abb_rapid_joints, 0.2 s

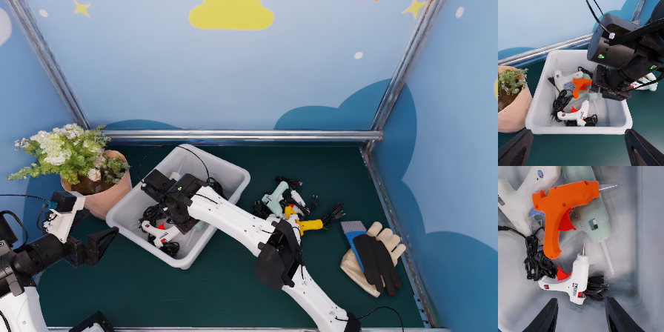R joints 59 138 142 -74 10 97, 306 137 145, 33 19 -93, -59 -72 -35, 48. L joints 38 43 67 -75 57 46, 188 275 324, 79 -45 -42, -50 -87 1, 90. Camera -136 -52 895, 65 -1 -76, 0 -100 1
T_ROB_R: MoveAbsJ [59.2,137.6,141.5,-73.8,9.9,97.1], vmax, fine, tool0;
T_ROB_R: g_MoveTo 47.8;
T_ROB_L: MoveAbsJ [37.7,43.3,66.9,-74.5,56.7,45.8], vmax, fine, tool0;
T_ROB_L: g_MoveTo 90.5;

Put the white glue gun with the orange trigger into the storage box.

T_ROB_R: MoveAbsJ [55.9,128.4,136.3,-79.1,6.6,87.1], vmax, fine, tool0;
T_ROB_R: g_MoveTo 48.2;
T_ROB_L: g_MoveTo 91.6;
